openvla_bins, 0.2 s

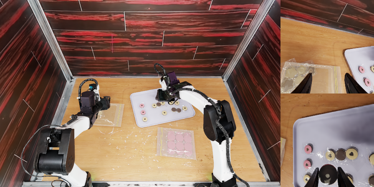R 115 29 1006, -37 23 90, 93 6 37, 29. L -205 31 949, 21 -35 91, 95 -14 -27, 53. Camera 899, 0 -63 -78

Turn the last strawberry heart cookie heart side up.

127 118 130 95 109 179 73 137 121 130 133 134 125 154
